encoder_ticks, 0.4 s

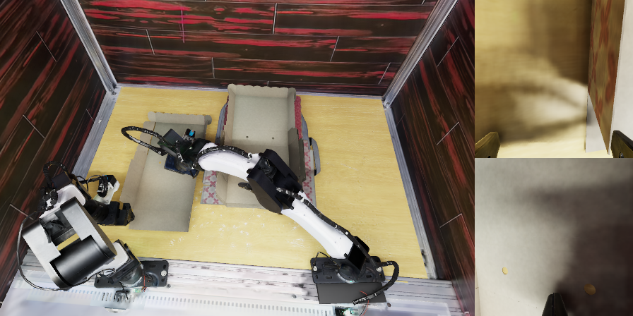R joints 56 150 127 -34 5 65, 359 213 16, 38 40 -83, -8 -88 -46, 0. L joints 38 73 31 -45 15 42, 167 380 25, 20 -18 -96, -8 -98 17, 89. Camera -173 2 889, 54 0 -84, -2 -100 -1
2684,3753,3493,1666,2111,2786,0,2481,2879,2401,1538,2218,2520,89

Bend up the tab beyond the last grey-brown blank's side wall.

2685,3757,3485,1669,2107,2781,0,2478,2882,2395,1542,2218,2517,89
